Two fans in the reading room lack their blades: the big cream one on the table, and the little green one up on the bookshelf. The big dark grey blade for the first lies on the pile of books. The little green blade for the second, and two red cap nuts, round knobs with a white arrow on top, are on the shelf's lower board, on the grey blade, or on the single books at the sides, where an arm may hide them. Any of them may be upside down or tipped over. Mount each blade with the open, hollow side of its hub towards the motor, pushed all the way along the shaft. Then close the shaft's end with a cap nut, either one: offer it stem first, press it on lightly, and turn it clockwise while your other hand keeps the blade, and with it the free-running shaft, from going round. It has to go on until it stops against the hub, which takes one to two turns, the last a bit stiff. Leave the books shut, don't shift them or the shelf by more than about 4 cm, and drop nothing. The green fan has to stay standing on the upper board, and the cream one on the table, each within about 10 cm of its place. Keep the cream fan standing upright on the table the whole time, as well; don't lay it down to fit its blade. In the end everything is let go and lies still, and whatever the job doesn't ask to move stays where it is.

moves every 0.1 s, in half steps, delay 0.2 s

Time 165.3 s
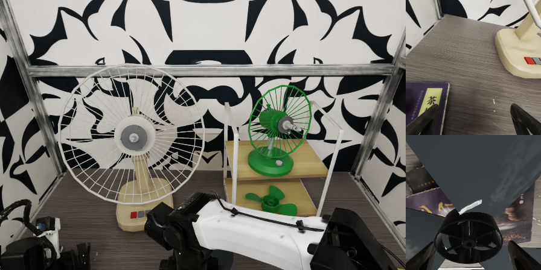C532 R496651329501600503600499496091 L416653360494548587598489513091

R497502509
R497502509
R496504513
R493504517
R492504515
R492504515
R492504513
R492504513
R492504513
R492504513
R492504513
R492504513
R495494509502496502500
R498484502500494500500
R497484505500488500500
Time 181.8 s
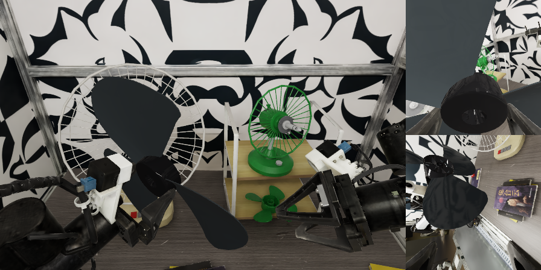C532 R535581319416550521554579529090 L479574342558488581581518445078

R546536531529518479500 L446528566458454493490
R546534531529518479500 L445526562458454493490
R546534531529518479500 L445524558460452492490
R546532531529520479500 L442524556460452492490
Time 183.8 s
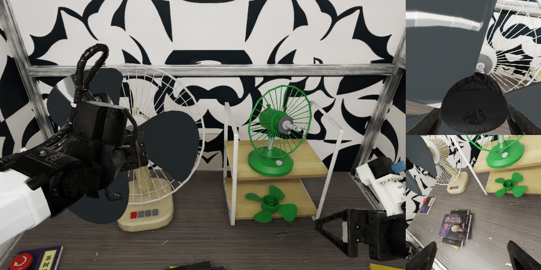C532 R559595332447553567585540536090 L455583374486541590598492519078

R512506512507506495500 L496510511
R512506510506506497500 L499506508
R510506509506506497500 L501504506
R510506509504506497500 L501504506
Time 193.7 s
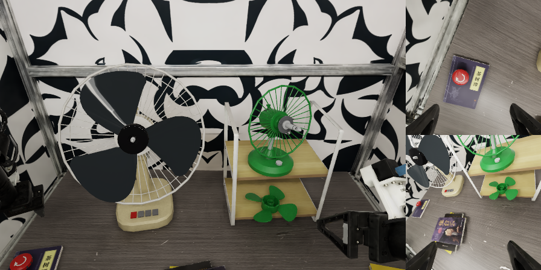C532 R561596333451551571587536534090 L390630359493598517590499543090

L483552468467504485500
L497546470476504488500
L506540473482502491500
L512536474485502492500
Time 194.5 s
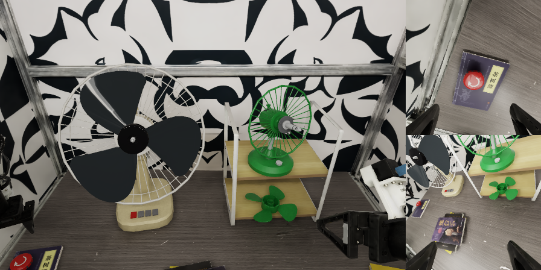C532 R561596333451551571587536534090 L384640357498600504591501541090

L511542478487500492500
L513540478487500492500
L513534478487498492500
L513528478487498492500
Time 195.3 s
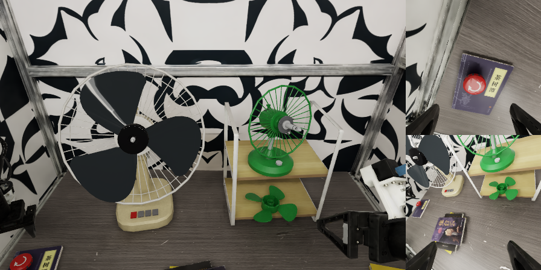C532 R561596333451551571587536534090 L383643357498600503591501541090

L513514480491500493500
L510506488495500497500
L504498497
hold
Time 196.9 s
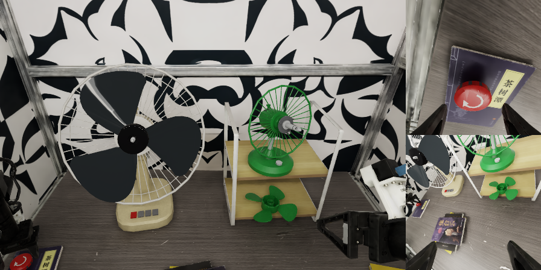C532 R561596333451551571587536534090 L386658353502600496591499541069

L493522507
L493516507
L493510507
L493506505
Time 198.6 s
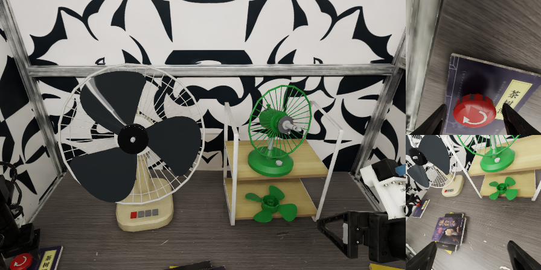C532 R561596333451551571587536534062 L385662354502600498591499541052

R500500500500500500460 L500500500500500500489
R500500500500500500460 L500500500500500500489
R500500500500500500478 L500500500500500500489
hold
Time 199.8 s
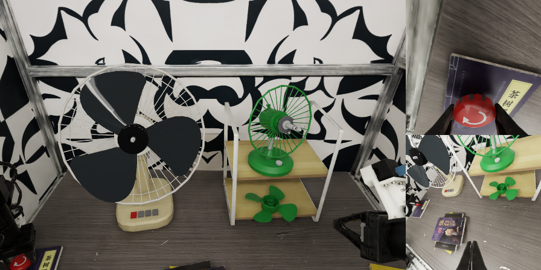C532 R561596333451551571587536534000 L385662354502600498591499541048

R461510547509506505500 L525414514513484496490
R461504559513510506500 L544408521523474494490
R470502554513510506500 L544414521525474494490
R467500556515512506500 L557412523529472493490
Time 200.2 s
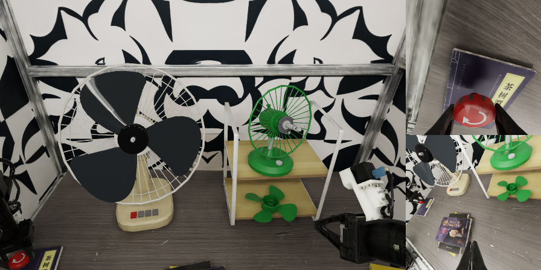C532 R551600336446549568584538539000 L386656354504600498589497546048

R463498561515514508500 L565418524529466489490
R466490552517512505500 L556434519525470490490
R462492555517514507500 L559428525529468489490
R461494557518516509500 L559422527533466491490
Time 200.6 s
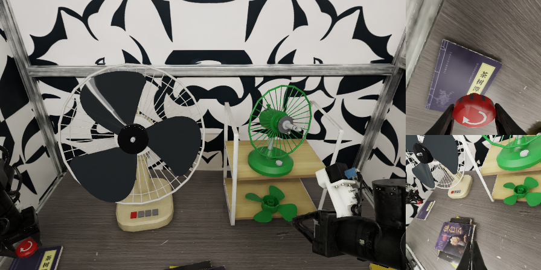C532 R543604342445547569583540539000 L396646357508599510581488558048

R464492551516514510500 L551428524529470491490
R462494553518514509500 L557420527533468491490
R460490555520516511500 L559416529535466490490
R463488549520514509500 L552428522531470491490
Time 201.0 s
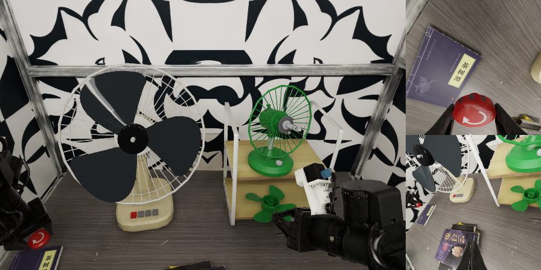C532 R537607347445544571583541538000 L403640358510598520573480566048

R458490550518516511500 L557418525535468488490
R456488552520516513500 L558416529537464488490
R461486547520516513500 L549424526533468489490
R459490547520516513500 L555418527537468488490
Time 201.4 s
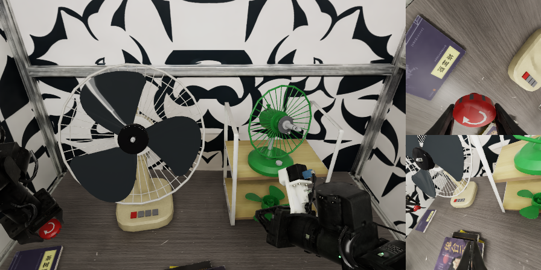C532 R527610352445539574582542539000 L413632360510594532560468574048

R453488548523518514500 L554414530538464486490
R460482543520516513500 L545424525535470488490
R455486544521516515500 L548416531538466488490
R453480548523518518500 L546410535540462487490
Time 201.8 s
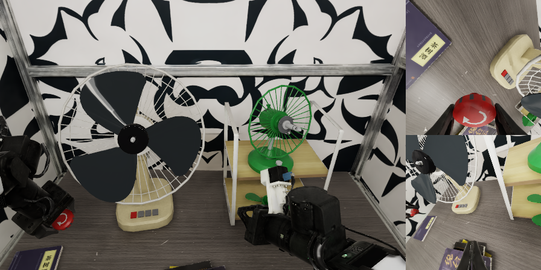C532 R519614356445536576582543539000 L422625361511590542549458577048

R460476543523516516500 L535424531537468490490
R455476544523518516500 L538414534540466487490
R447464549528520520500 L539408538544462485490
R432466556532520523500 L546396545548458482490
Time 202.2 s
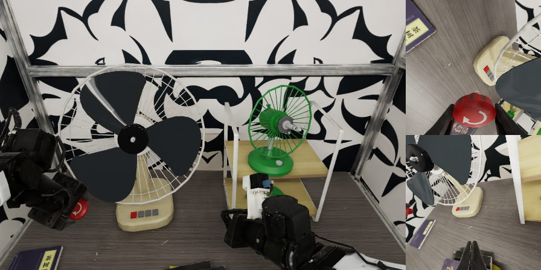C532 R512619360447532579582544537000 L429619363510585552536448578048

R426470557533520525500 L555386550554456481490
R430468556533520527500 L549384553555454479490
R432462556535522531500 L544380556557452476490
R432462554536520533500 L542376560559450474490
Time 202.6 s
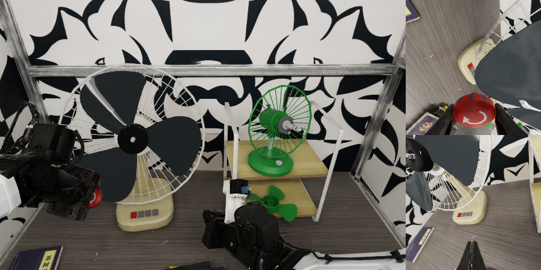C532 R500624365449524583582544537000 L439612367506577564519437575048

R431466550536520533500 L543368562560450472490
R445466548531520529500 L543368564560452472490
R459460543527518526500 L539374563557456474490
R472456539524516522500 L530390556551462477490
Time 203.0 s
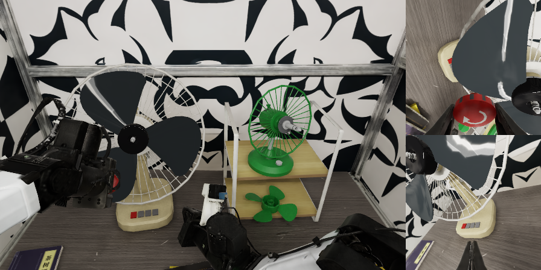C532 R486628372452510587579547539000 L449603373498564577498423564048

R487454531519514519500 L513406542542470483490
R492464526514510514500 L510410537540474483490
R495472521510508511500 L511410533538478484490
R495476521510508509500 L517410532538480486490
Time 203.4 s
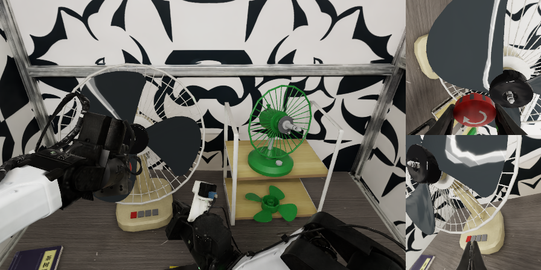C532 R483626376454502589578549539000 L453599377492557582488418556048

R496480523507508507500 L517414530536482486490
R498484523507508507500 L514416526534484486490
R500484522507508507500 L512418524532484487490
R499488520505508505500 L514416524532486487490
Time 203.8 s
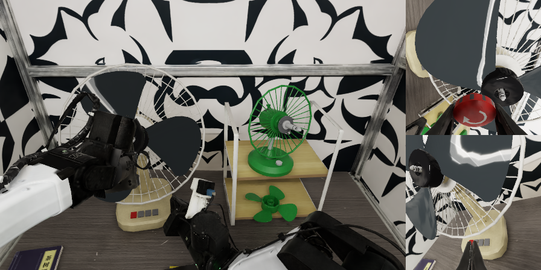C532 R482624378454500589577550540000 L456597380488553584482416551048

R499488520505506505500 L514418524532486487490
R499488518505506505500 L510422521531488489490
R501490516505506503500 L505426517529490489490
R502494514503508504500 L502428514527492491490
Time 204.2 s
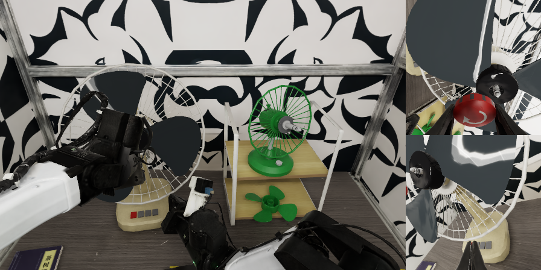C532 R481623379454499589577550540000 L458595381486550586479414547048

R504494513503508504500 L502428514525494492490
R504494513503506504500 L502430512525494492490
R504494513503506504500 L504432512525494492490
R504496512502506502500 L504438512523496492490
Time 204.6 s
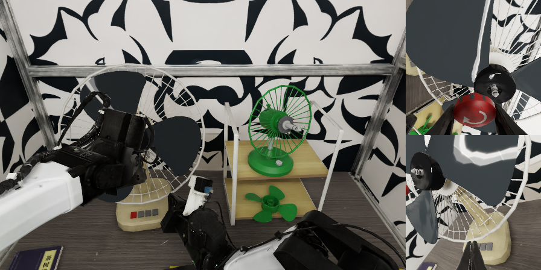C532 R480623379454499589576550540000 L457594382485548586478413544048

R506496509502506502500 L501454508517498493490
R505494505 L498470502510498496490
R505494503 L498482498
R502496502 L497490496
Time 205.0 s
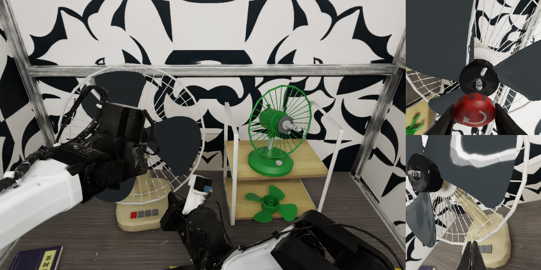C532 R481623380456498590577551538000 L458588384484541590474410536048

R500496500 L499494496
R500496498 L499496496
R498496498 L499496496
L499496496
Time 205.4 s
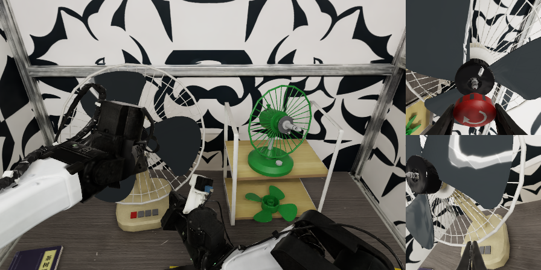C532 R481623381457498590577551538000 L458587384484540590474410535048

L499498496
hold
hold
L502504500
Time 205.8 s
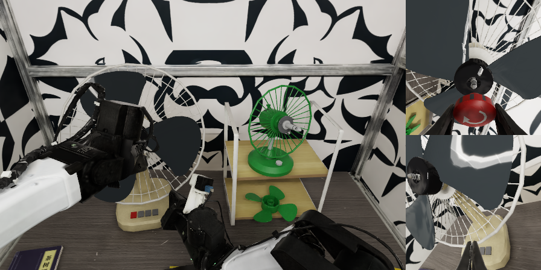C532 R481623381457497590577551538000 L458586383484540590474410535048

L502506500
L502506500
L502506500
L502506500
L502506500
L502504500
L502504500
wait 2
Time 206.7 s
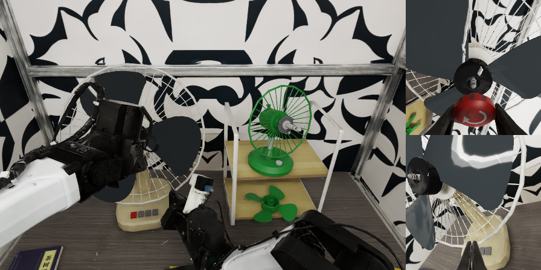C532 R481622381457497590577551538000 L458586383484540590474410535048

hold
R494498515 L501504506
R486496529502502502500 L500506510
R480496540 L500506514
R483504543 L501508520502502500490
R487510543 L500512524
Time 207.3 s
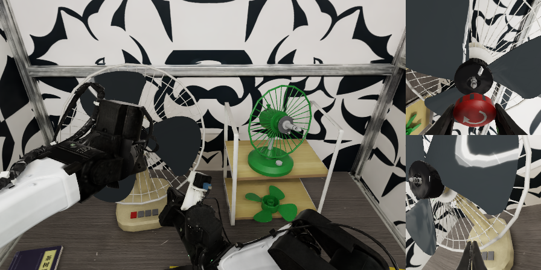C532 R479620384458493590576552540000 L458586383484540590474410535048

R488514540495502495500 L502516526
R490518526495500495500 L500516524
R489520522495498493500 L498516527
R489522520493498493500 L498512525
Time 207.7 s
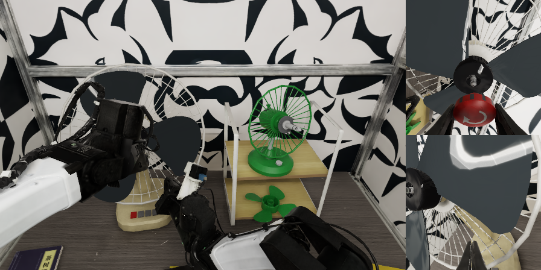C532 R477619391460491591576552539000 L459587384486540591474410536048

R487516522495498495500 L498510527
R492516515495498495500 L498508523
R492518513493498495500 L498506523
R492518513493496493500 L496506523
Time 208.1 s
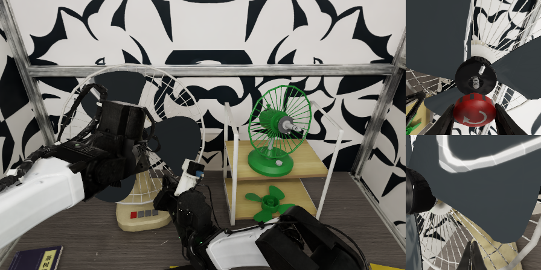C532 R476619393460491591576552538000 L459588385486540590474410536048

R489516518495496495500 L496508525
R491516518495498495500 L496508525
R492518515493498495500 L496510523
R493520507493498493500 L497508521
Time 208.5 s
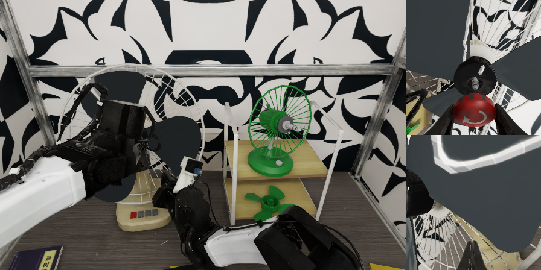C532 R475619396460491591576552539000 L459588386486540590473410536048

R496518503493498495500 L497506519
R498516502495498495500 L497506519
R498516502495498495500 L497506519
R498516502495498495500 L496506515
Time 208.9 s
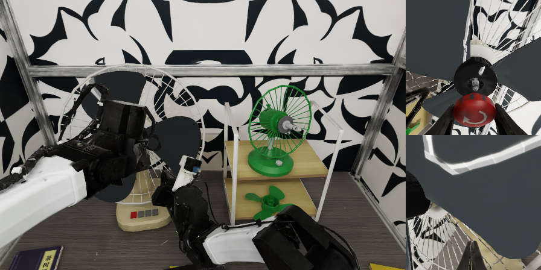C532 R474619396460492591577552538000 L459588387486540591474410536048

R498514502495498497500 L499504508
R498510502
R498506500
hold
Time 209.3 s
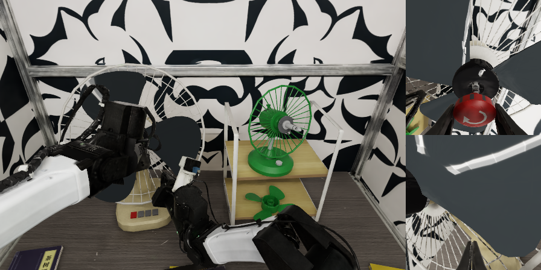C532 R474621397459495591577551538000 L459589389485539591474410535048

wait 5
L498502498
L494502499
L492502503
L491504508
L494506511
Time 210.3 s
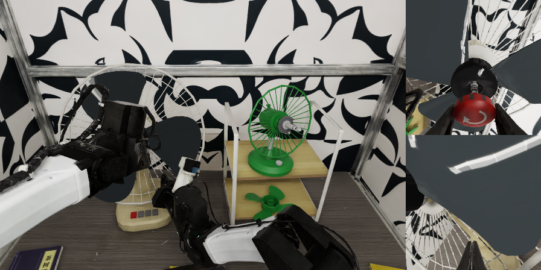C532 R474622397459495591578551538000 L458589389486539591474410535048

L496508515
L499508516
L497504517
L497508517
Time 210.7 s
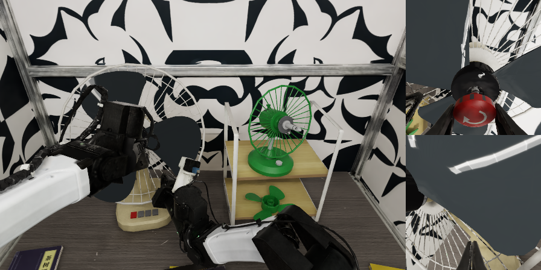C532 R474622397459495591577551538000 L457590391485539591474410535048

L497508517
L498506512
L499504508
L499502504
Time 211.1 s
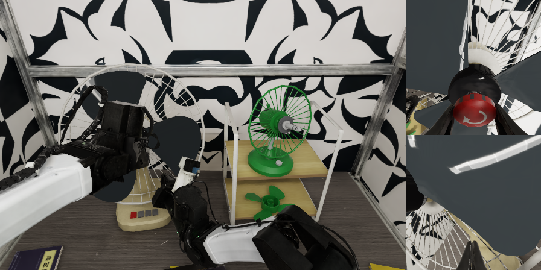C532 R474622397459495591577551538000 L457591393485539591474410535048

L501502504
hold
hold
hold
hold
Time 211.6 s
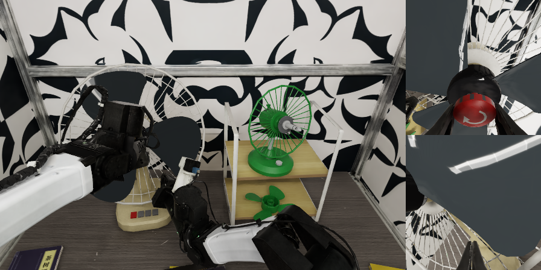C532 R474622397459495591577551538000 L457591393485539591474410535048

hold
hold
L500500500
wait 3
L500500500493518544506
L500500500486536585500
L500500500479550621500
L500500500478558639500
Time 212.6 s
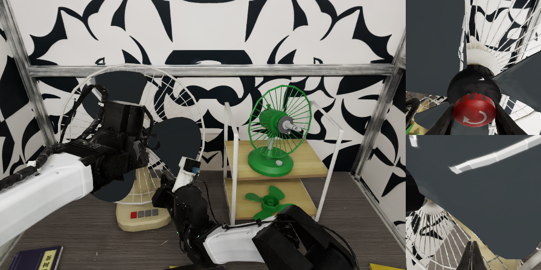C532 R474621397459495591577551538000 L457591393485540591489408538048

L500500500476562648500
L500498500477564654500
L500498500477564656500
L500498500475564656500
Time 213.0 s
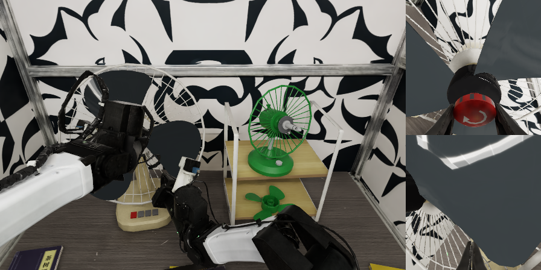C532 R474621397459495591577551538000 L457591393485540590558430541048

L500498502477566658500
L500498502477566658500
L502498502477566658500
L502496502477566656500
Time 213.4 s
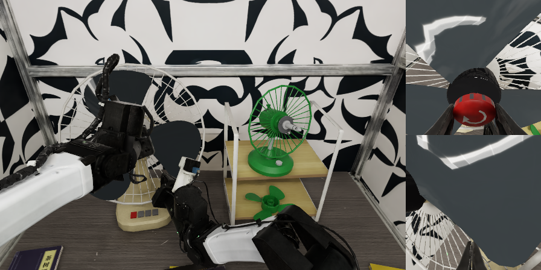C532 R474621397459495591577551538000 L457591393485541590598495518048

L502496502477566656500
L502496502477566656500
L502496502477564656500
L502496502477564656500
